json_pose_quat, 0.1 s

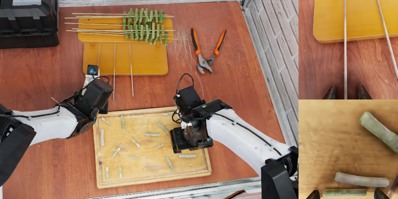R 210 -217 35, -3 -1 -100, 15 -99 0, 64. L 395 69 14, 70 -5 -71, -8 -100 -1, 28. Camera -4 -5 872, 40 -11 -91, -5 -99 10
{"right": {"position": [0.210, -0.217, 0.035], "rotation": [0.003, 0.997, 0.077, -0.015], "gripper": 0.064}, "left": {"position": [0.395, 0.069, 0.014], "rotation": [0.010, 0.924, -0.038, 0.380], "gripper": 0.028}}

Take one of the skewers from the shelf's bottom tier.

{"right": {"position": [0.214, -0.214, 0.031], "rotation": [0.000, 0.997, 0.078, -0.005]}, "left": {"position": [0.394, 0.068, 0.010], "rotation": [0.011, 0.925, -0.039, 0.378]}}
